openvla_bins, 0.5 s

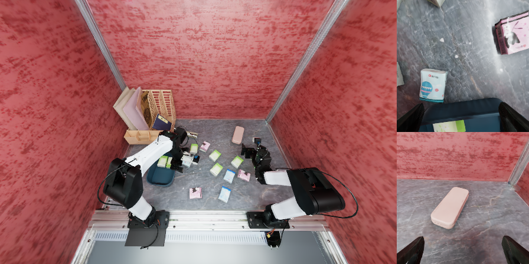R 342 88 810, 6 -57 82, 100 -1 -8, 90. L -86 188 722, 23 68 69, -24 73 -64, 88. Camera 797, 1 -63 -77

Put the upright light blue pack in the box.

128 128 128 128 128 128 255 175 157 119 127 136 138 255
